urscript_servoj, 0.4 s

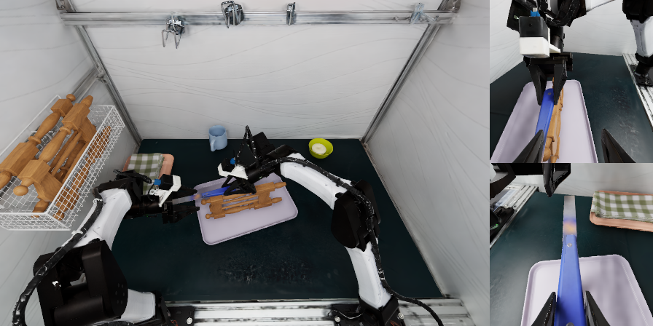R joints 35 128 114 -45 -52 -51, 349 113 170, -21 83 -52, 97 23 -2, 27. L joints 13 86 61 -67 77 92, 277 205 225, 23 -95 -22, -97 -24 0, 57. Camera -58 59 795, 64 -1 -77, -2 -100 0
servoj([0.6172, 2.2413, 1.9976, -0.7830, -0.9133, -0.8962]) # right
rq_move(183) # right
servoj([0.2319, 1.4977, 1.0634, -1.1614, 1.3471, 1.5984]) # left
rq_move(101) # left

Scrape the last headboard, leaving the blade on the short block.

servoj([0.6245, 2.2364, 1.9524, -0.7416, -0.8885, -0.8972]) # right
rq_move(201) # right
rq_move(97) # left
